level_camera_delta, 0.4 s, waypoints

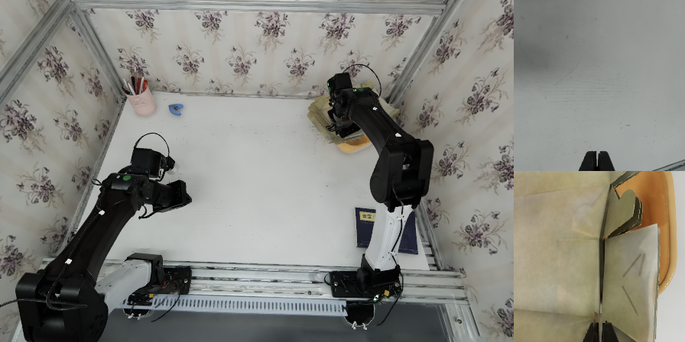R 302 705 595, 32 87 38, 39 24 -89, 2. L -198 721 330, 41 87 27, 89 -45 8, 0. Camera 832, 1 86 51, 100 -1 0

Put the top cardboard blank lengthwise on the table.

R504511500484497527499 L500500500500500500500
